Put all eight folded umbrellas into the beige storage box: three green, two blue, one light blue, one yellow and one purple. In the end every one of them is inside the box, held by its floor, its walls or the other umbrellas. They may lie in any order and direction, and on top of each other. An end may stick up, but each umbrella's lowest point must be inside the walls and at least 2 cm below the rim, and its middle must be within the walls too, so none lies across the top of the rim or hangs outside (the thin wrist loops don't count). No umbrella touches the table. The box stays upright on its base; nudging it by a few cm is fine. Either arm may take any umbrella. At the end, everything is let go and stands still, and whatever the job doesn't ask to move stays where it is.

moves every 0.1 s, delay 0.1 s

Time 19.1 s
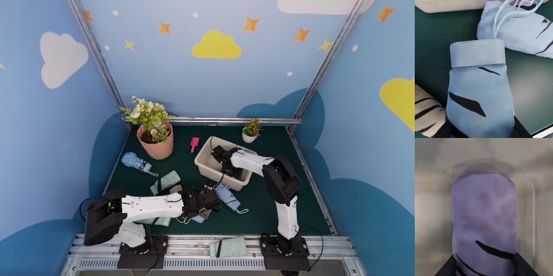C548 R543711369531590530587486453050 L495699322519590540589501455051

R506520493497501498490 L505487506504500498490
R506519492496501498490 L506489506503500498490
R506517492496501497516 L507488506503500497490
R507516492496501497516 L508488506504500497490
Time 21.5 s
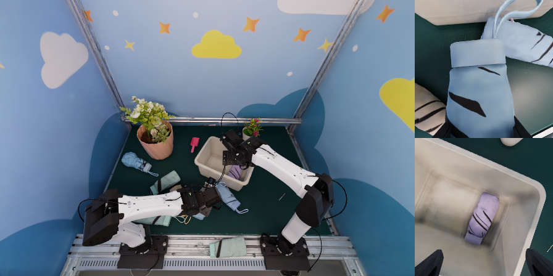C548 R542671362508589545600494493092 L496695324520588543589501455050

R499502463495477503500
R502508453495474502500
R500507451496472503500
R500512451497471503500
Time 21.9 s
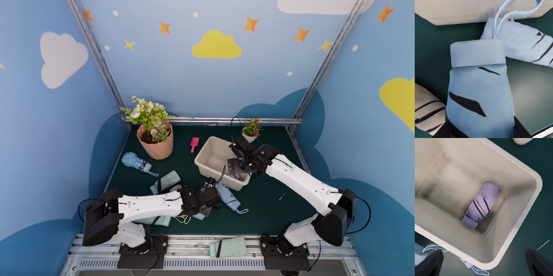C548 R545669351498588547599495513092 L496695324520588543589501455050

R498516453497471502500
R497521453496471501500
R496522454497471501500
R496524454497472502500
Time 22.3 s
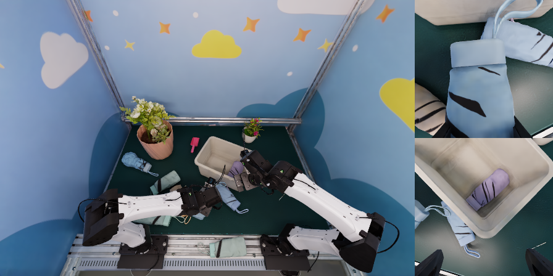C548 R548670338486588546593495537092 L496695324520588543589501455050

R496525453497472502500
R495526453497472502500
R494527453497472501500
R494528453496471500500
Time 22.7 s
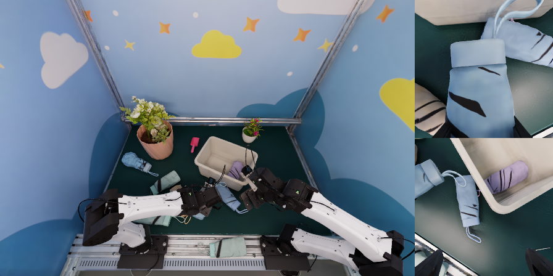C548 R549674327476586544583495556092 L496695324520588543589501455050

R494529453496471500500
R495531453495471499500
R496532451495471498500
R494533452494471497500
